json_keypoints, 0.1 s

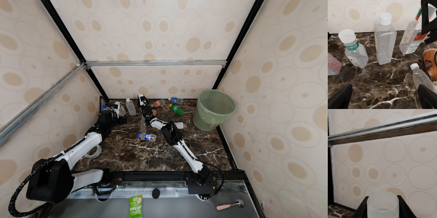R 572 133 220, 87 32 37, 35 -94 -1, 39. L 396 264 178, 86 -9 -50, -11 -99 0, 94. Camera -59 -59 799, 64 -1 -77, -1 -100 1
{"right": {"points": [467.2, 94.5, 175.5, 561.2, 161.0, 220.6, 582.0, 105.6, 220.0]}, "left": {"points": [292.9, 275.1, 238.2, 389.9, 207.7, 177.5, 401.9, 321.1, 177.8]}}

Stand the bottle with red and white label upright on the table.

{"right": {"points": [468.1, 95.9, 150.1, 558.6, 175.6, 191.6, 588.8, 94.7, 191.3]}, "left": {"points": [292.7, 275.3, 238.1, 389.7, 207.4, 177.4, 401.8, 321.5, 177.7]}}
